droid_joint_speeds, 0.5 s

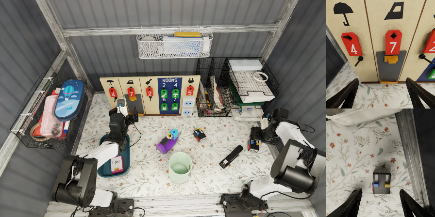R joints -31 88 58 -43 -3 -11, 283 -456 87, 26 -8 -96, -33 -95 -1, 72. L joints -12 84 37 37 -13 2, 439 247 206, 98 1 -19, -1 -100 -6, 90. Camera -112 57 900, 61 -1 -79, -4 -100 -2

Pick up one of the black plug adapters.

[0.00, 0.00, 0.00, 0.00, 0.00, 0.00, 0.21, 0.00, 0.00, 0.00, 0.00, 0.00, 0.00, 0.00]
